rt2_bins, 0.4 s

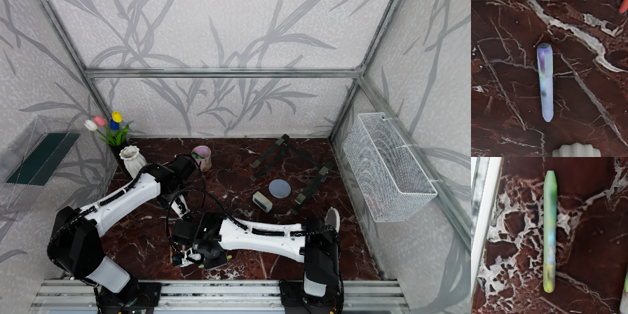R 93 19 134, 8 5 -100, 95 30 9, 45. L 295 187 133, 26 21 -94, -64 77 0, 45. Camera -119 -54 885, 64 0 -77, 0 -100 0

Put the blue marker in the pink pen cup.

0 128 128 127 127 128 128 134 140 127 84 125 119 123 134
